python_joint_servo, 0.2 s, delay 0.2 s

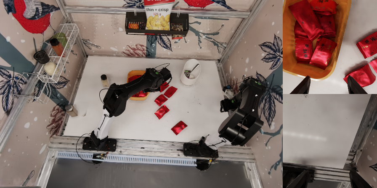R joints -32 86 74 -78 1 -44, 211 -443 158, -1 0 -100, 17 -98 -1, 61. L joints -47 124 111 -70 -23 -60, 355 23 127, 37 19 -91, 27 -96 -9, 57. Camera -188 40 974, 51 3 -86, 6 -100 0
right.servo_j([-0.557, 1.495, 1.292, -1.366, 0.013, -0.774])
right.gripper.move(0.061)
left.servo_j([-0.815, 2.163, 1.944, -1.224, -0.403, -1.040])
left.gripper.move(0.057)

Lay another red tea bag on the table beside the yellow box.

right.gripper.move(0.060)
left.servo_j([-0.696, 2.295, 2.130, -1.339, -0.510, -1.185])
